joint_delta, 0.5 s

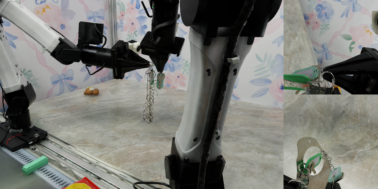R joints 46 77 78 -61 4 27, 238 -82 230, 39 30 -87, 33 -93 -17, 2. L joints -47 75 34 35 25 -67, 228 -31 236, 32 -94 -10, -28 -20 94, 2. Camera -304 -423 361, 76 57 -31, 60 -80 -1

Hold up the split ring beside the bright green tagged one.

R506502504504510505498 L502510480529509444498
